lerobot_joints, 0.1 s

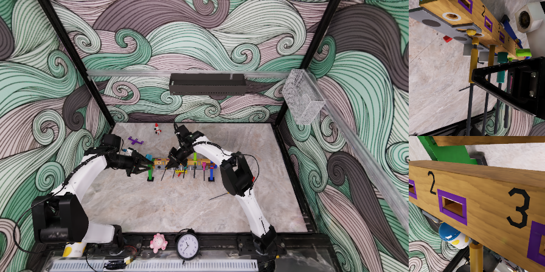R joints 40 133 116 -53 -46 64, 320 121 133, -27 71 -65, -36 -70 -62, 7. L joints 3 82 62 -53 49 -43, 292 192 189, 23 -74 -63, 51 -46 73, 29. Camera -134 -53 896, 65 -1 -76, 0 -100 1
{"right_j1.pos": 40.0, "right_j2.pos": 133.2, "right_j3.pos": 116.0, "right_j4.pos": -52.5, "right_j5.pos": -46.3, "right_j6.pos": 63.7, "right_grip.pos": 7, "left_j1.pos": 3.4, "left_j2.pos": 81.7, "left_j3.pos": 61.9, "left_j4.pos": -53.1, "left_j5.pos": 48.8, "left_j6.pos": -42.7, "left_grip.pos": 31}

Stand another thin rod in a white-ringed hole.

{"right_j1.pos": 39.8, "right_j2.pos": 133.5, "right_j3.pos": 116.8, "right_j4.pos": -52.7, "right_j5.pos": -46.3, "right_j6.pos": 63.6, "right_grip.pos": 0, "left_j1.pos": 3.4, "left_j2.pos": 81.7, "left_j3.pos": 61.9, "left_j4.pos": -53.1, "left_j5.pos": 48.8, "left_j6.pos": -42.7, "left_grip.pos": 31}
